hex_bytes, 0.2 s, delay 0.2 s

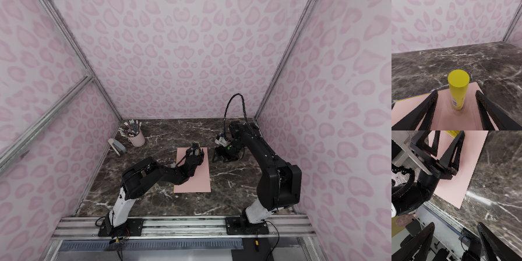R 124 642 320, -48 87 -15, 83 50 23, 73. L 5 741 451, 23 26 94, 97 1 -24, 66. Camera 802, 0 77 64, 100 0 0

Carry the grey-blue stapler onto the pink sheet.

8008008008008008002DC8F980A6C77F97FE7F13F5
